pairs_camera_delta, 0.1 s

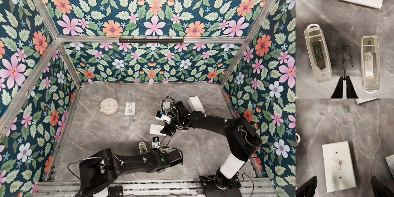R 98 166 947, -55 32 77, 32 -77 55, 88. L 44 323 834, -2 21 98, 100 -4 3, 5. Camera 923, 2 -61 -79

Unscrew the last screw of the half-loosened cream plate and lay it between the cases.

R: position x=+1 y=+11 z=+1 rotation rx=-3.5 ry=-0.8 rz=-6.9 grip=-1 | L: position x=+10 y=+8 z=+13 rotation rx=+4.4 ry=+4.1 rz=+5.0 grip=-5
